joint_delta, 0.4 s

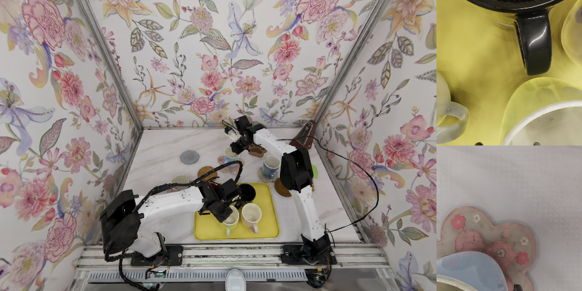R joints 27 135 120 -49 -8 -15, 492 -32 88, 32 30 -90, 68 -73 -1, 11. L joints -62 84 55 -45 -3 -11, 152 43 91, 19 -22 -96, -77 -63 -1, 31. Camera -150 62 860, 66 0 -75, -1 -100 0

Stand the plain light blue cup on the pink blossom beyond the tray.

R499489457550498506489 L505514487558504510501
